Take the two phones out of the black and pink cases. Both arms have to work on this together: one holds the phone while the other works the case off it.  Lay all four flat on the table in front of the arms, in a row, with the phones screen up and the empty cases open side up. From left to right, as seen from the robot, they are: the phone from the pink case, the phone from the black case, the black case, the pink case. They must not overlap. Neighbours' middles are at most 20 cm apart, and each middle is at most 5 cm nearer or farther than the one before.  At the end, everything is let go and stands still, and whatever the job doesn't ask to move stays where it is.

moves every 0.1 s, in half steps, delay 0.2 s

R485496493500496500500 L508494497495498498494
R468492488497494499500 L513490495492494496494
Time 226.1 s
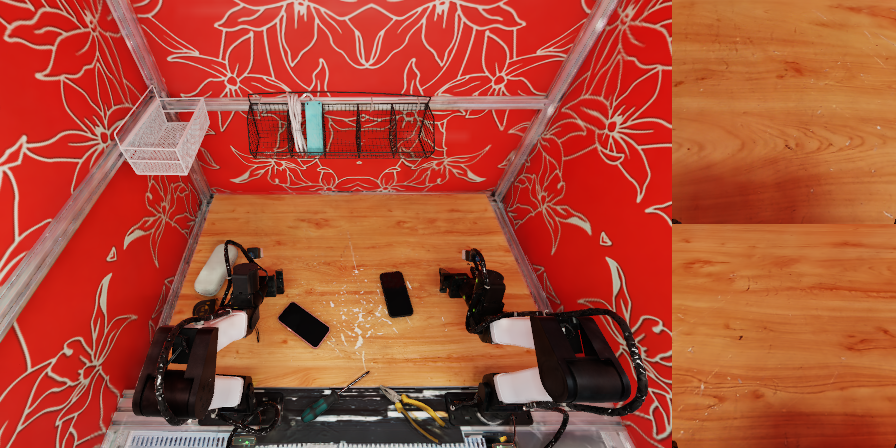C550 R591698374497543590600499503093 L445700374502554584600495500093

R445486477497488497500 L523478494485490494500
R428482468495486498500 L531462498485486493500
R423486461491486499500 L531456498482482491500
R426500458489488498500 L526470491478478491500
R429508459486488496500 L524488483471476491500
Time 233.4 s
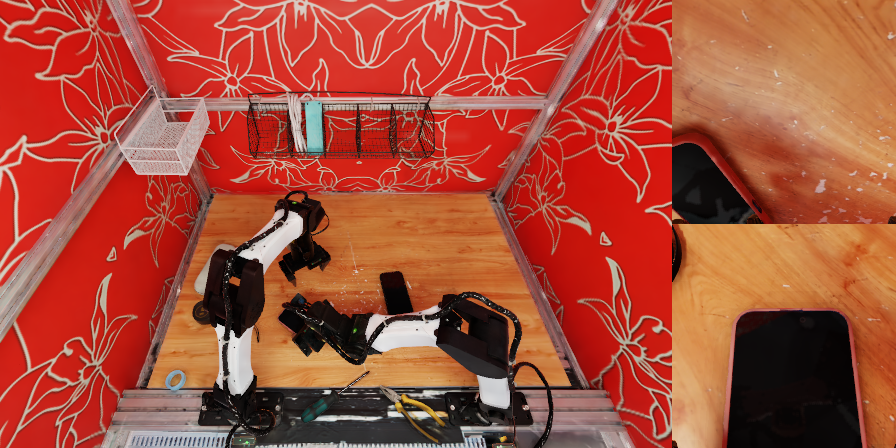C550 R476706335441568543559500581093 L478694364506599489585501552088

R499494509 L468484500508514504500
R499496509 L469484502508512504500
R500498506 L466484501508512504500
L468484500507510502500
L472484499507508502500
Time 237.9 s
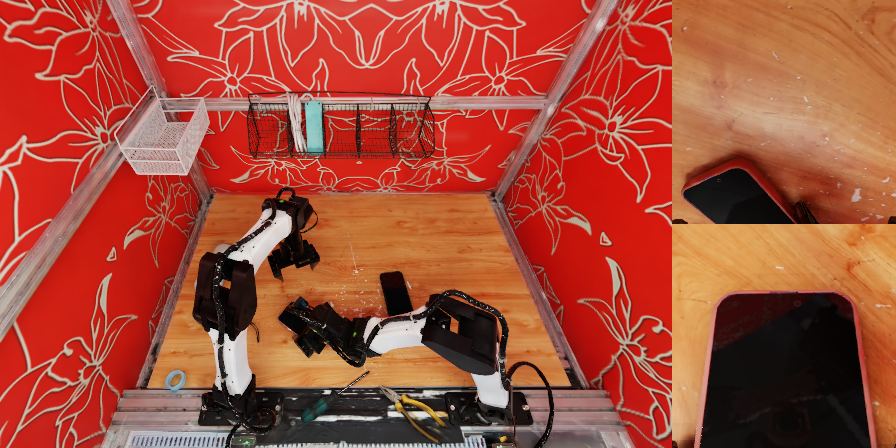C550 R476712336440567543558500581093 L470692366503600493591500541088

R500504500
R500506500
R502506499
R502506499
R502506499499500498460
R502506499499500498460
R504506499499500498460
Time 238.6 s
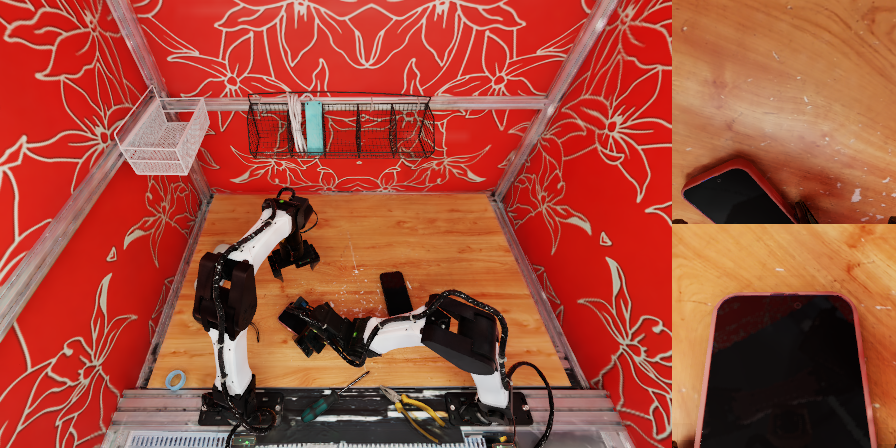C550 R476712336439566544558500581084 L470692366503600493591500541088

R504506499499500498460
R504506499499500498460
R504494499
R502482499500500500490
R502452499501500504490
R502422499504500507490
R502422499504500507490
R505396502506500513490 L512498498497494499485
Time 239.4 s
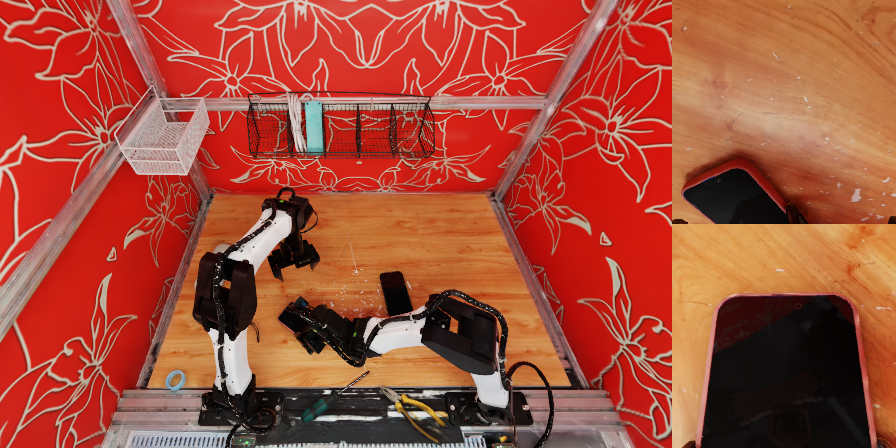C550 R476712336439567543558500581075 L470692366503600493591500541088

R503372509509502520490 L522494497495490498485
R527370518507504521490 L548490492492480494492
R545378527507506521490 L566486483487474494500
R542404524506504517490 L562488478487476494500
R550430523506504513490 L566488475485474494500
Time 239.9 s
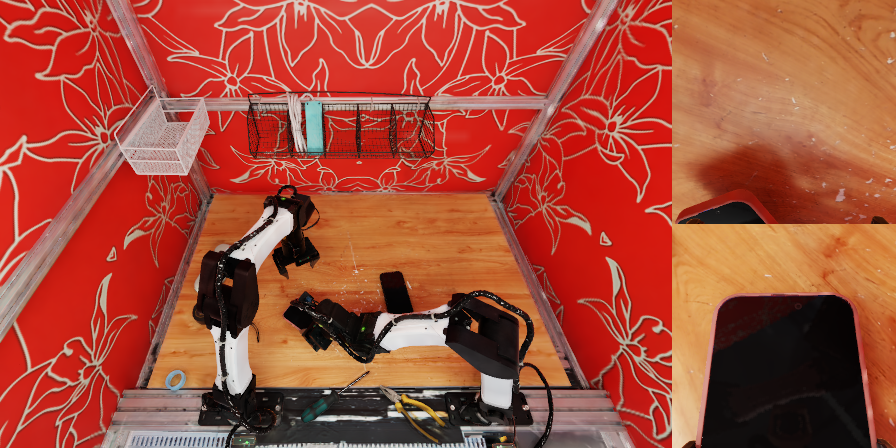C550 R482703336441567544559500581075 L474691367505600493589499546073

R553442518506502511490 L561488475484470495500
R562444519506502511490 L566486477484468495500
R562434525506504513490 L571486473483468493500
R560428528507504514490 L572486471481466494500
R558430527507504514490 L569486472481466494500
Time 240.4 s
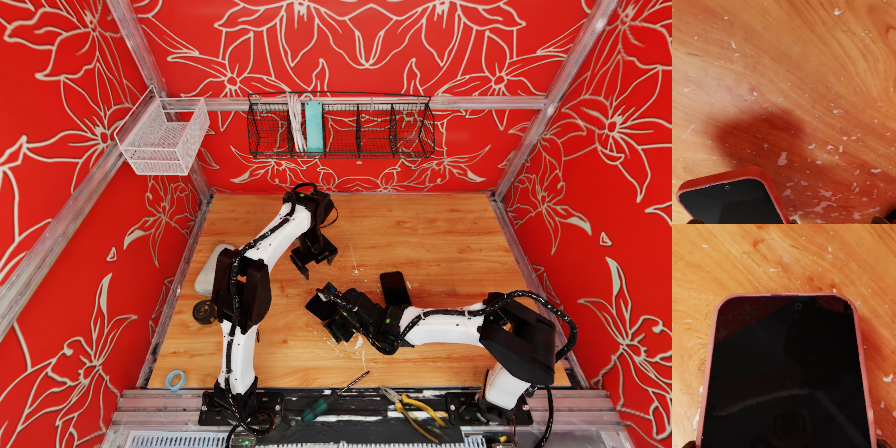C550 R497701341445570545563499578075 L487688366512599489581497558073

R555438523506502513490 L560492471482470496500
R544444519508500512490 L547498471484476497500
R535448515508498512490 L536502471487482498500
R525448512508498512490 L530504477489486499500
R512446511508498512490 L523504481492488501500
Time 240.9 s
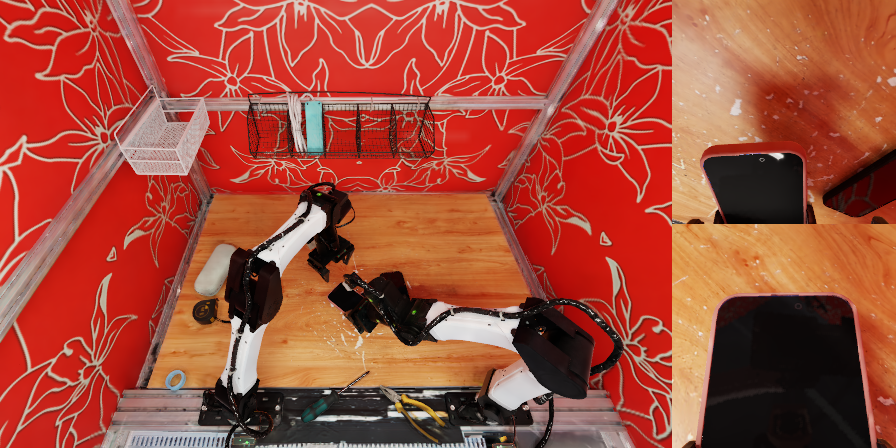C550 R513699345448571548567499574075 L500686363519597485571497571073

R506444511511498513490 L521508482492492501500
R501446508511498513490 L519510481494494500500
R503448509509498514490 L519512481
R502448512509498514490 L519514481
R499448511511498513490 L516516480
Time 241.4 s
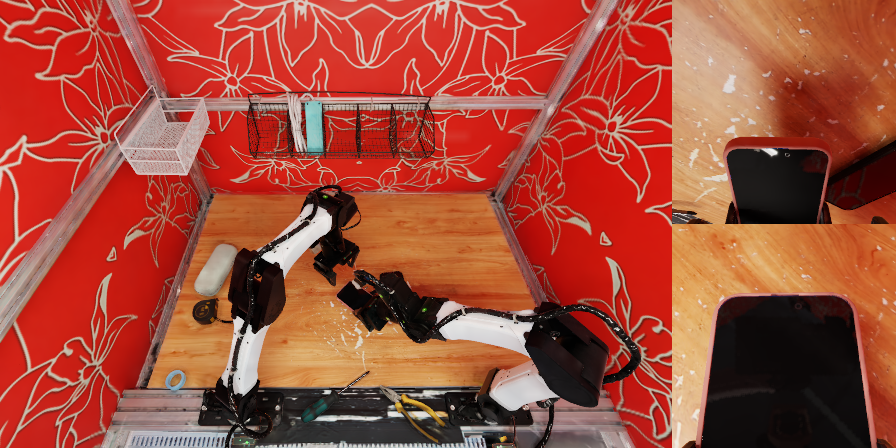C550 R518699346449572547568499574075 L504686361520597483567499574073

R493448509511498513490 L514516478
R487448506511498513490 L514516478
R486448507512498515490 L509514482
R486446507512498515490 L505510484
R484446508512498515490 L502506487
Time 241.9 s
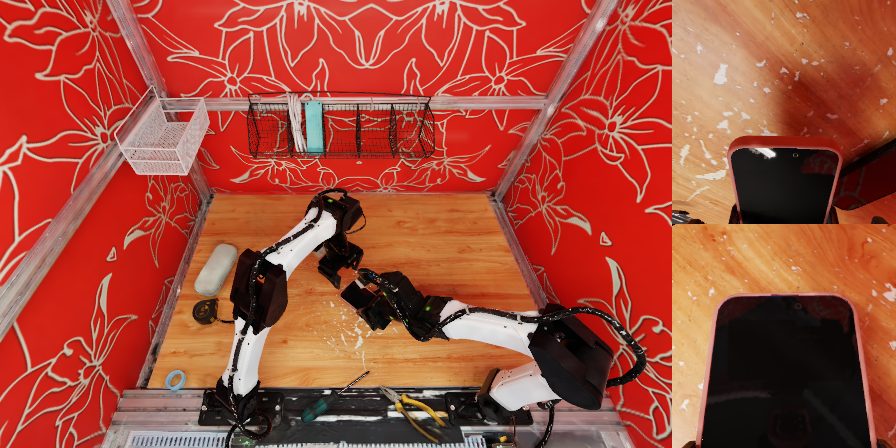C550 R520699347450573547568499574075 L506688359520596483566499575073

R486452509511498513490 L502504487
R488466508508500510490 L502502487
R488480508504500507490 L502502487
R490486508504500505490 L500502487
R491488505 L501498491
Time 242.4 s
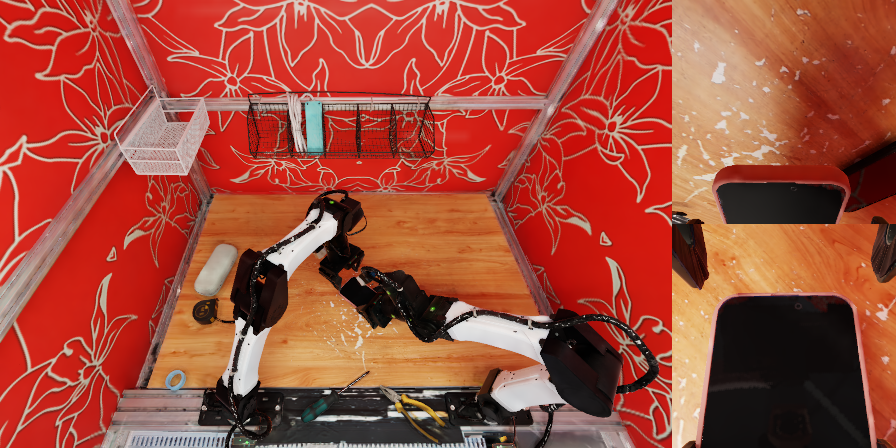C550 R520694347446569549567500574075 L507689359520596483566500575073

R493488504 L501494496
R493490504 L500492500
R495492504 L500492500
R497494503 L500492500
L500492500
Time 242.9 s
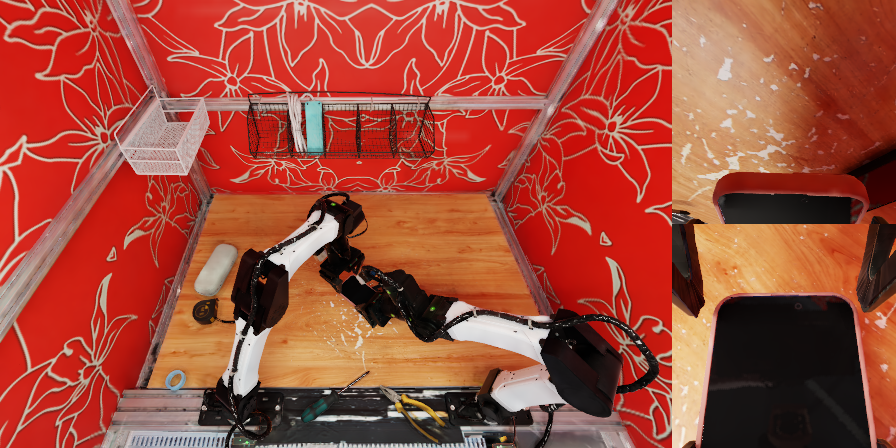C550 R519693348445567550567500574075 L507690358519596481566502575073

L500492500
L500494500
hold
hold
hold
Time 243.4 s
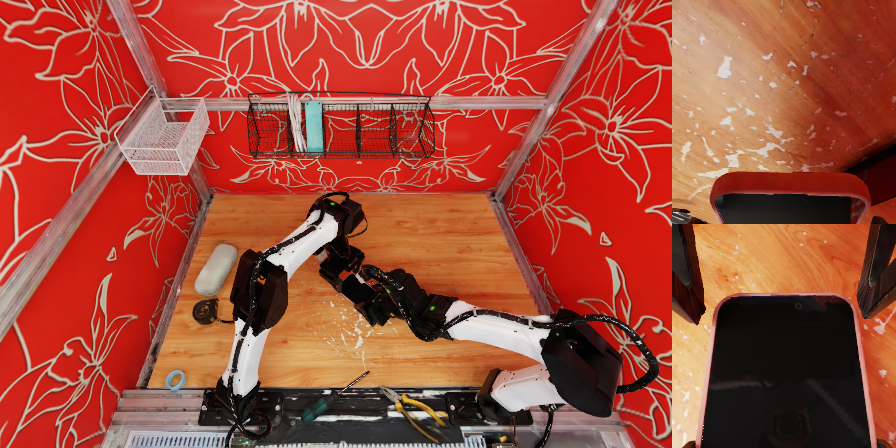C550 R519692348445567550567500574075 L507689358520596482566501575073

hold
R496500501501498497490
R493498504504494494490
R493496504502494495490
R497500503502496495490
R502510499500498494490
R500510500
R500508500
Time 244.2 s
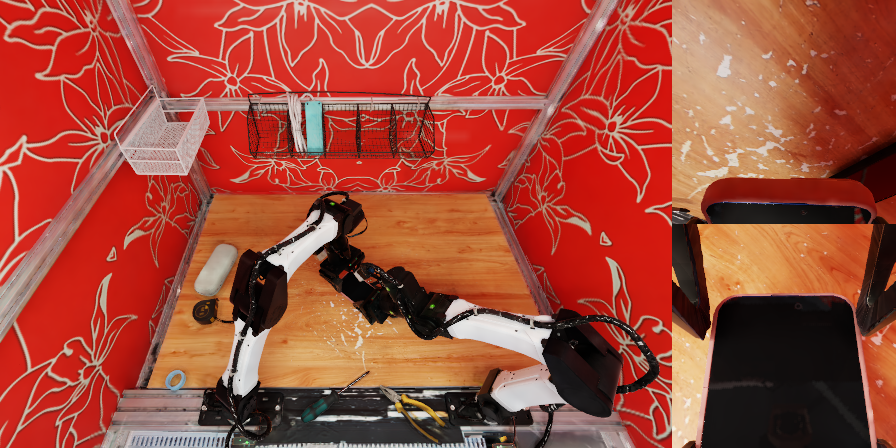C550 R518690349444566551566498575075 L507689358520596482566500575073

R500508500
R501508502
R501508502
R500508500
R501508497
R504506499
R504504499
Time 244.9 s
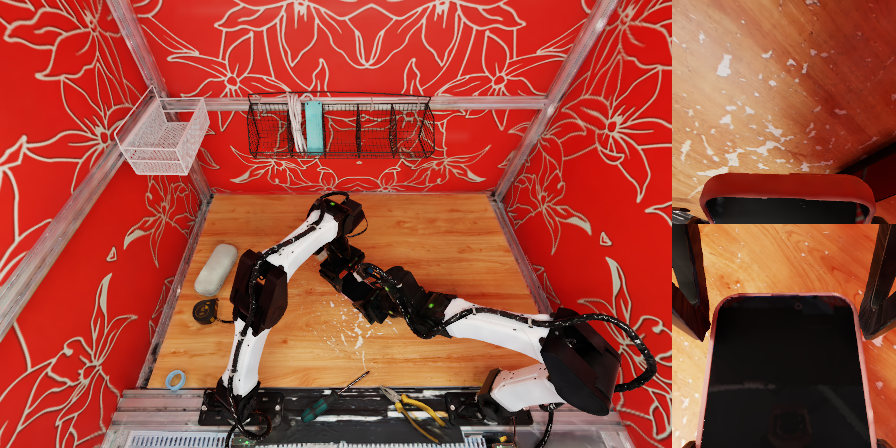C550 R517691349445566550565497576075 L507689358520596482566500575073

R504504499
R504504499
R504504499
R502504499
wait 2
R502500499
R502498499
R502494499
R500486500
R500476500
R496464501
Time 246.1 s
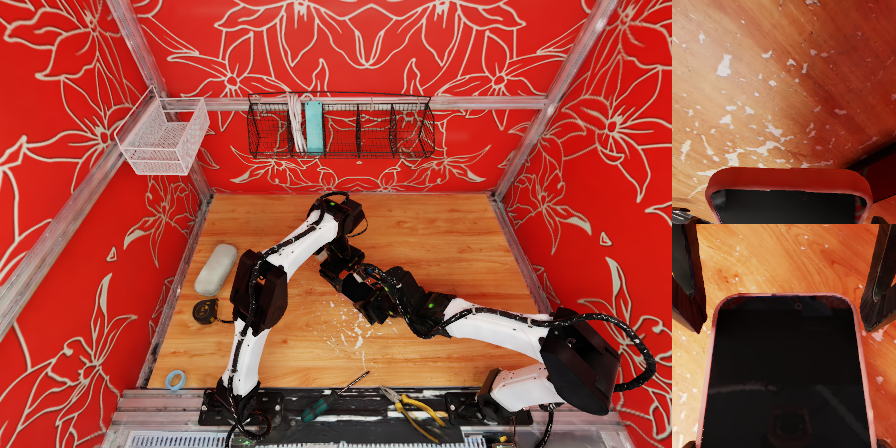C550 R518691349446568550565497576075 L507689358520596482566500575073

R496454501
R498448501
R499454498502500506490
R497462499504500507490
R496464501505500509490
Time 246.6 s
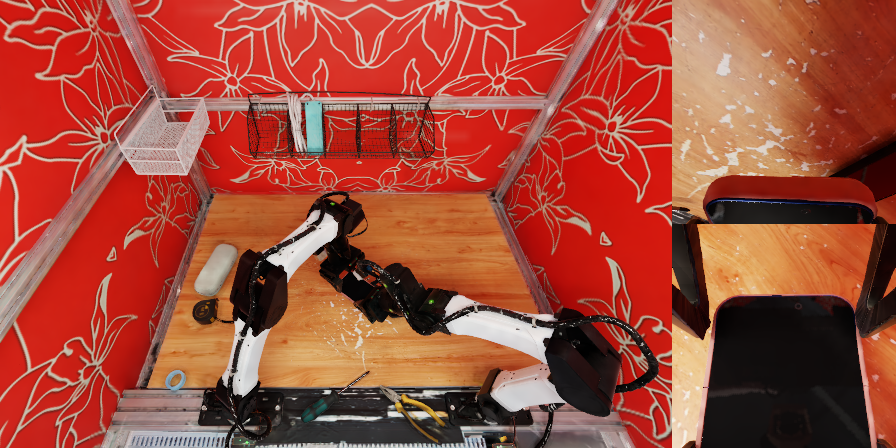C550 R518689348447570549565497576075 L507689357520596481566500575073

R492464503505500509490
R493464504507500508490
R493464504507498508490
R493466504507500508490
R491472505505500509490
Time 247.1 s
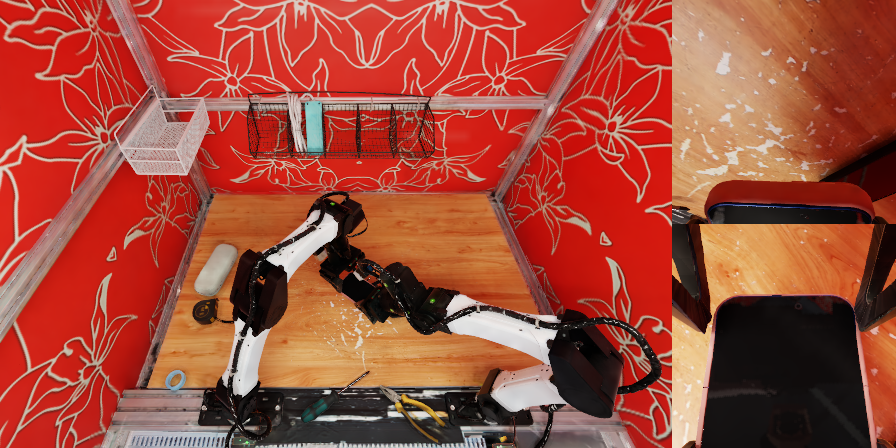C550 R519689348448570548565497576075 L507689357521596481566500575073

R491478505504500507490
R492482507504500507490
R491482505504500507490
R491482505504500507490
R491484505504498507490
R491484505504498505490
R492486507504498505490
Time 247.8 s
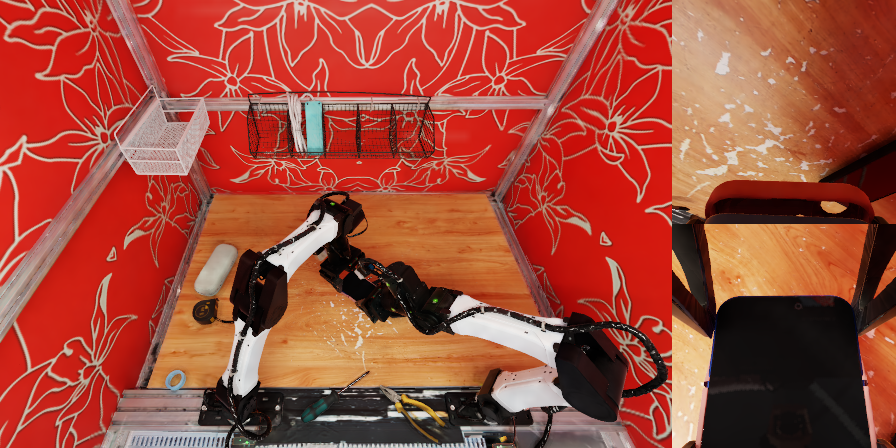C550 R519687348447569549566497575075 L507689357521596481566500575073

R492486507504500505490 L498500501499500503495
R493488504504500505490 L500500500497500503495
R493490504 L499500498492500507495
R495494504 L501504497486500509495
L502512495486500509495
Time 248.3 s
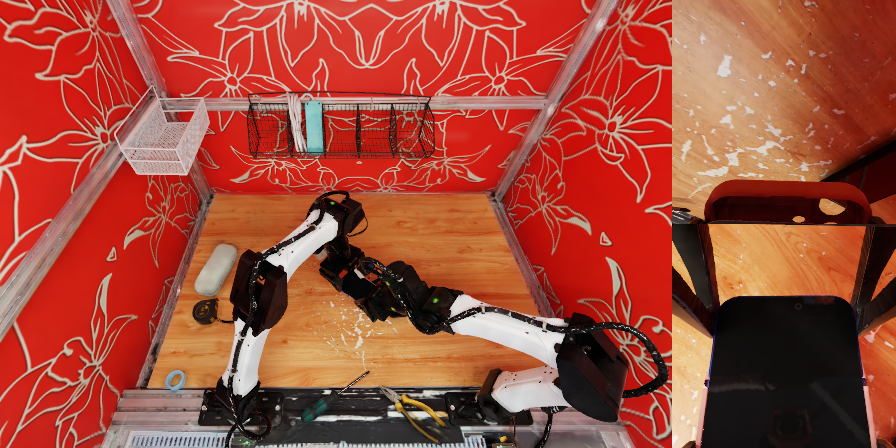C550 R518685348446568549566498575075 L507688358519597482566500575071

R500504500 L504516492487500505509
R499504498 L501516491491498503500
R499504498 L501514491491498503500
R499504498 L502512493501498496500
R499504498 L504510492508498487500
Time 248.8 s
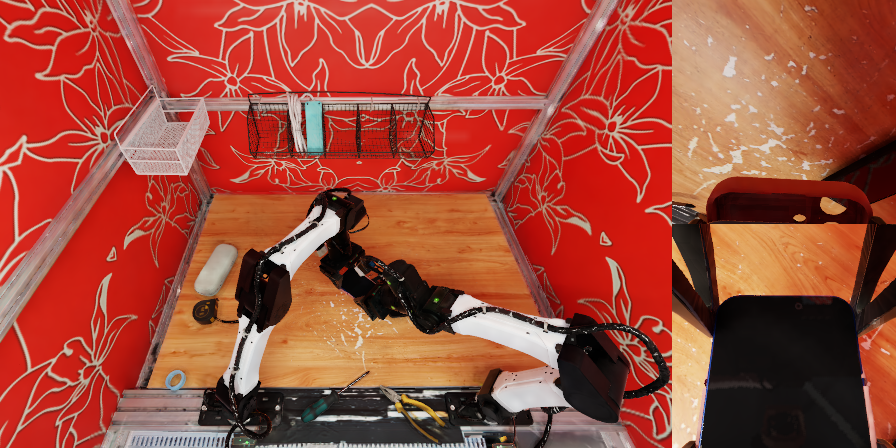C550 R518684349445567550566498575075 L507686359517597481567503574071

R497504499 L504510492508498487500
L505504496506500492500
R500500506 L506504500502502495500
R502502506 L506506500
R500502506 L506506500
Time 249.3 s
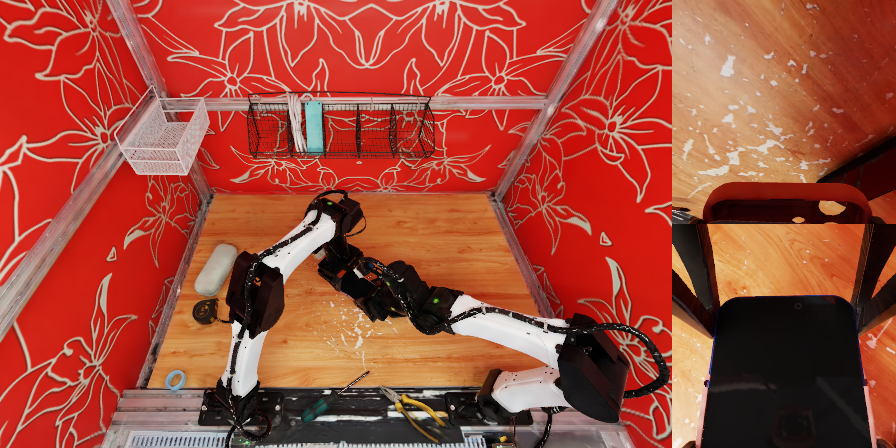C550 R518685348445568549565497576075 L506687358520597484565498576071

R499502504 L506506500
L506506500
L506504498
L504504499
L504502499
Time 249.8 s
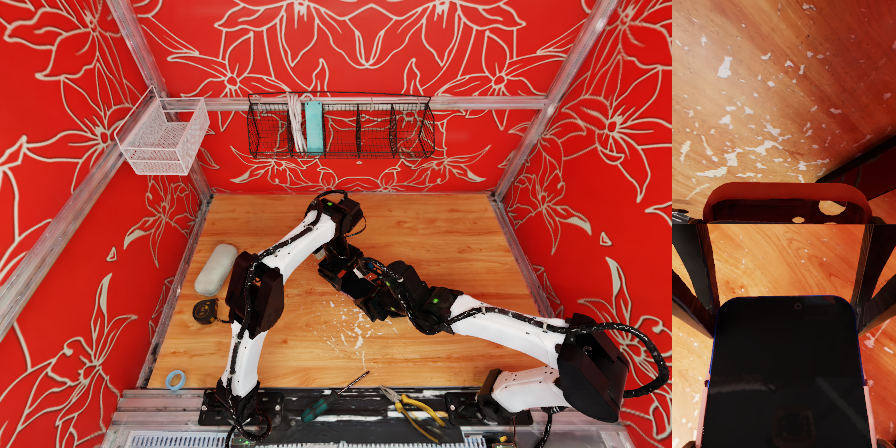C550 R518685348446568549565497576075 L506687358521597485565498576071

L504502499499502496490
L504502499
L506502498
L506502498
L506502498
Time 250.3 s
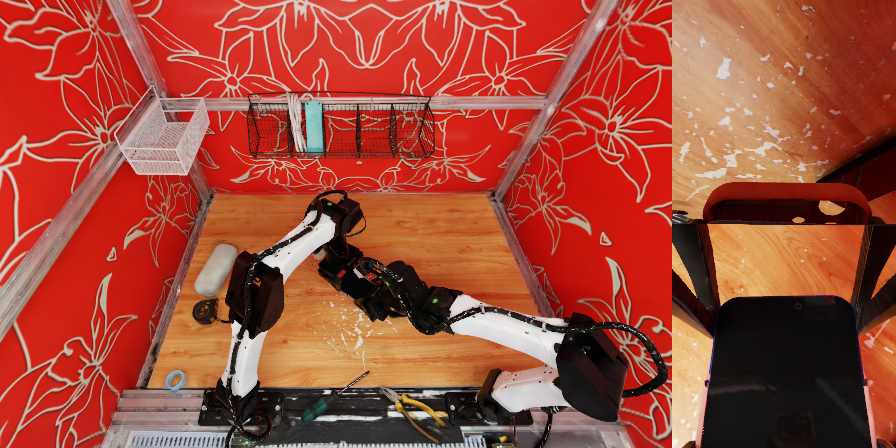C550 R518685348446568550565497576075 L506687358521597485565498576071

R501504497 L504496499
R506508494 L502492499
R509514490 L502488499
R513516487 L502484499
R516518486 L502482499
R519522483496500495490 L502478499
R523528480495498491490 L502476499
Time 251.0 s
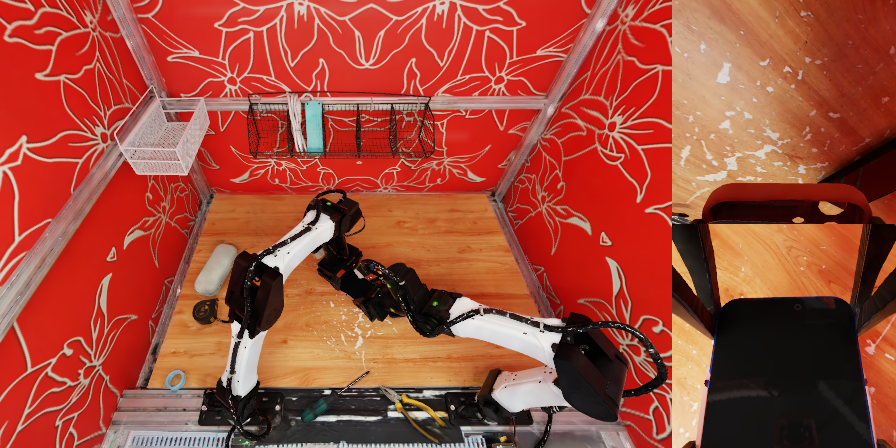C550 R517685349443565551565497576075 L506687359521597485566497575071

R524532479492498490490 L502478499
R526534476492498488490 L502482499
R526538476488498485490 L504488499
R528540476488498483490 L503490497
R526540476488498483490 L503490497
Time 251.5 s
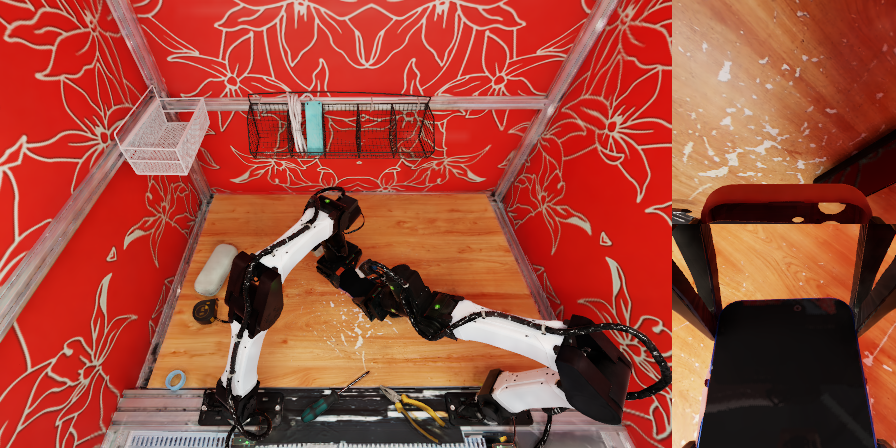C550 R517684349441560554566498575075 L505685359521597486566497575071

R526540476488498483490 L504490499
R526540476488498483490 L504492499
R524540479488498483490
R524544479488498483490
R523544480488500483490
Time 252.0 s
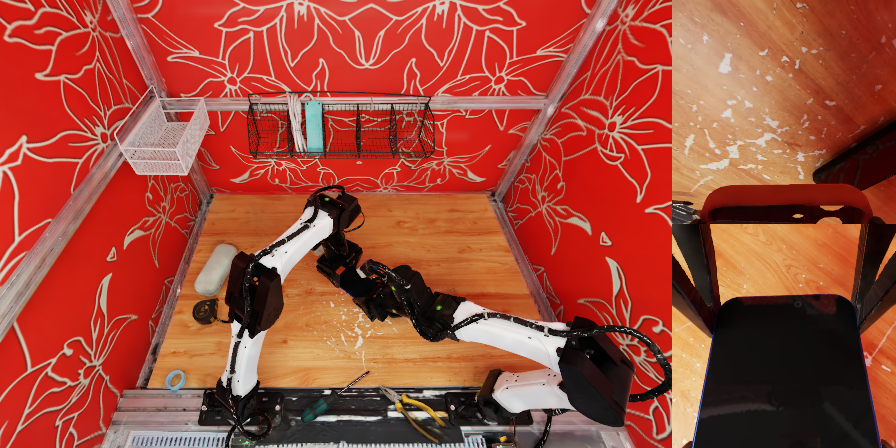C550 R517683349440560554566498575075 L506684358522596485566497575071

R519540483488500483490
R516532486489500487490
R516526490492500488490 L497498503
R512522492492500490490 L497498503
R509518490493500492490 L499496503
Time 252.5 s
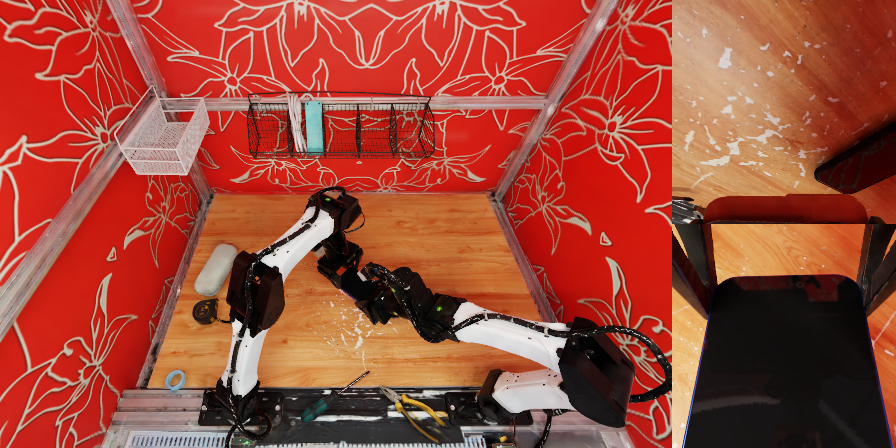C550 R519686347442563552566497576075 L506684358523596483567498575071

R506514494496500495490
R503508497 L501496502
L501496502
L501496502
hold
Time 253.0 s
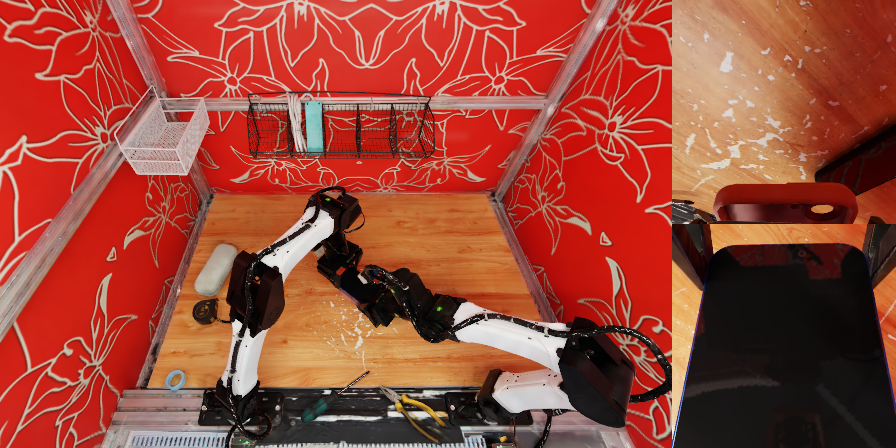C550 R520688346445566550565497576075 L506684358522596483567498575071

L501496502
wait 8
R508500493 L497498503
R516500486 L494498506
R540498469500502500490 L483498512
R556490460501504502490 L473500520502502499490
R574492468501514502490 L457506523501510502490
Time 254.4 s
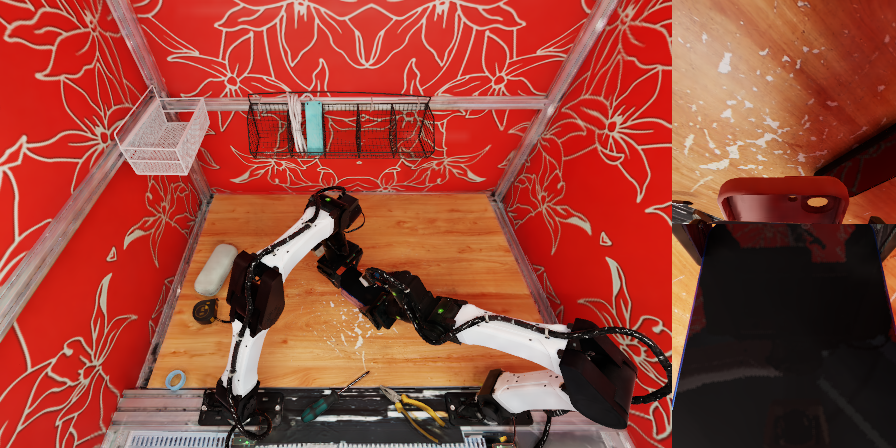C550 R522690344445567550565497576075 L506684359522596484567497575071

R581500483498524501490 L446514523501520502490
R589512505497538497490 L434524517501532504490
R594518521495548498490 L425534509499542504490
R596520528495554498490 L418542503496550508490
R598518532496556499490 L415546500496554508490
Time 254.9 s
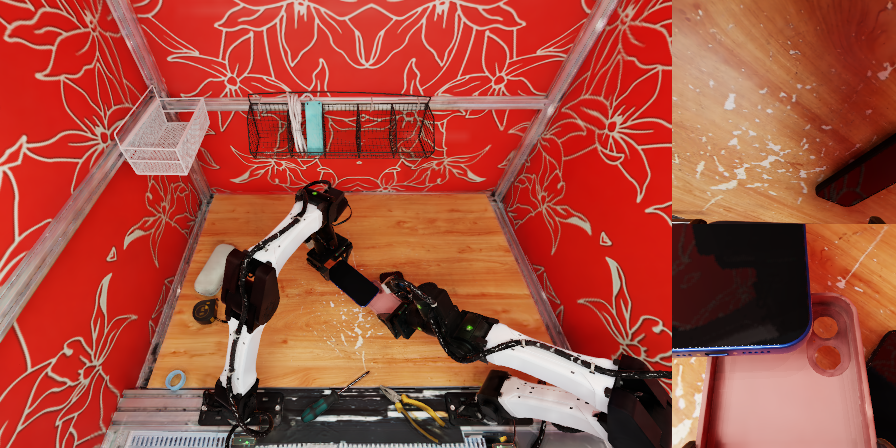C550 R535689340449565556573498569075 L498684365522596486572493569071

R598514532497556499490 L416548497496556508490
R598512532497556499490 L416552495494558508490
R597512530498556501490 L416552495494558508490
R596512528498556501490 L415552498494558508490
R598514526498556501490 L415554498493558509490
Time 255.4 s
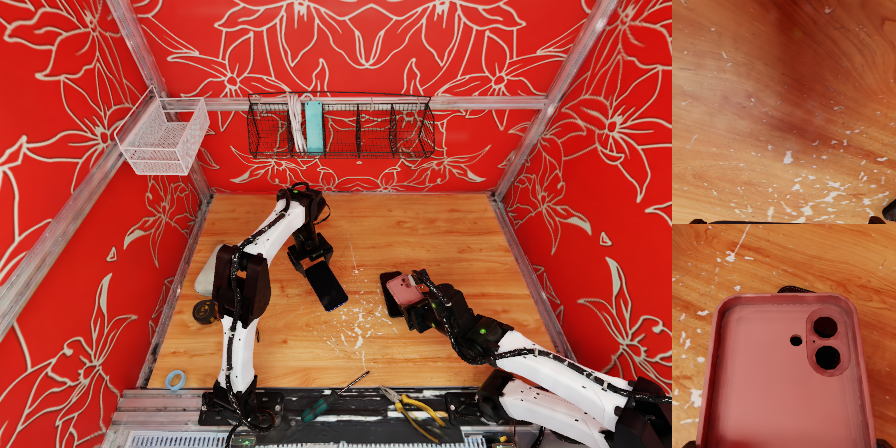C550 R552691346469565569591499542075 L483689368516597484589493546071

R598512526498554501490 L415556500492558507490
R586522523498548501490 L422562500492554507490
R574534519500542500490 L425568496492550507490
R546552512500528500490 L444576492492540507490
R527554510502518499490 L463576490491530505490
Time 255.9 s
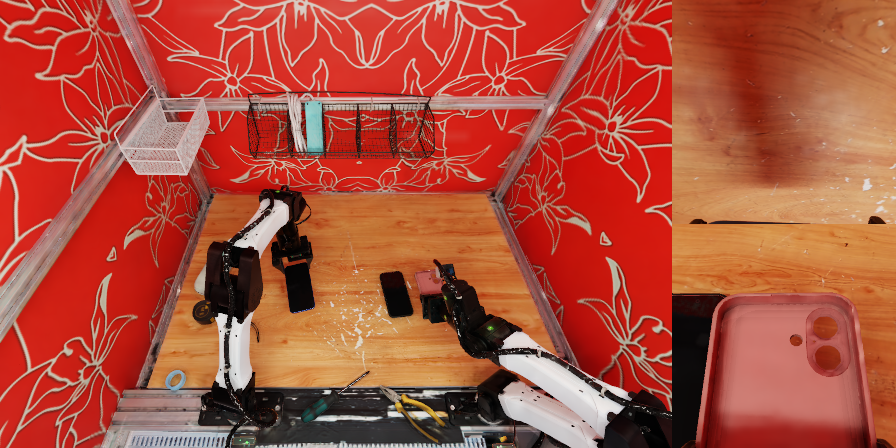C550 R570695351492566574599500510075 L468695371509598483598494517071

R513542513504512501490 L475572490491522505490
R507524519510508503490 L484568491491514505490
R503514522512508504490 L488562489491508505490
R503510520512506504490 L489558487491504505490
R502508518510506503490 L488554483489502504490
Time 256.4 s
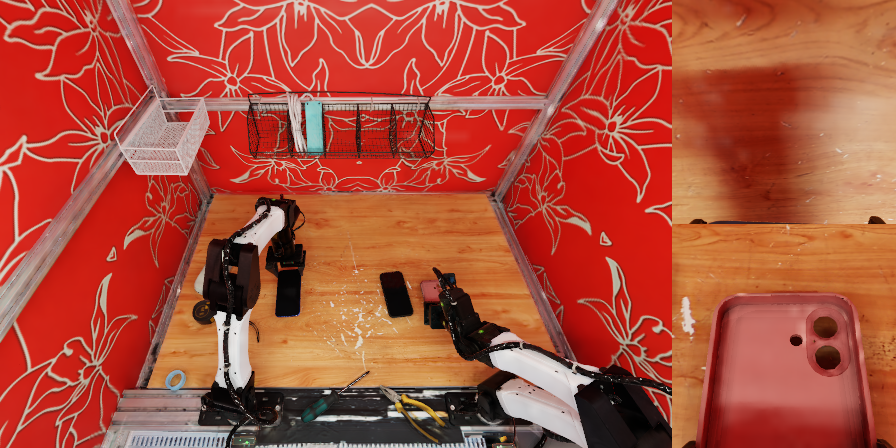C550 R574707350499569572600498503075 L463703372505598483600495503071

R504504518507506502490 L488550483489502504490
R504504518507506502490 L488548483489502504490
R506506517507506502490 L487548481489502504490
R505506513504504501490 L488542479487502505490
R505504513 L488540477487502505490
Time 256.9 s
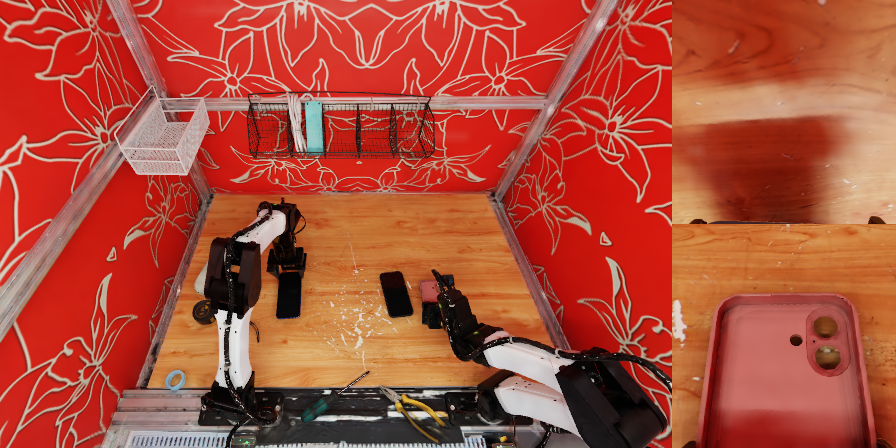C550 R574710352499568574600499502075 L463708373505599484600495502071

R503500514 L488538477487502505490
R503500509 L488536477487502505490
R504500507 L488532477487502505490
R504498505 L488532477487500505490
R503500503 L487530475487500505490
